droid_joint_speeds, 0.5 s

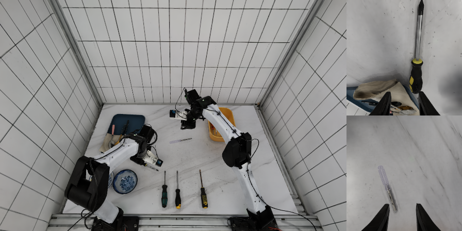R joints 27 144 145 -71 -18 -56, 468 1 127, 15 42 -89, 99 -8 13, 38. L joints -22 92 58 -46 -12 93, 302 221 65, 24 11 -96, -89 42 -17, 39. Camera -115 53 891, 65 0 -76, 0 -100 0

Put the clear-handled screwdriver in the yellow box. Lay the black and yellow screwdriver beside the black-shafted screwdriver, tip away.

[0.07, 0.13, 0.06, 0.00, -0.09, -0.27, 0.60, 0.00, 0.00, 0.00, 0.00, 0.00, 0.00, 0.57]
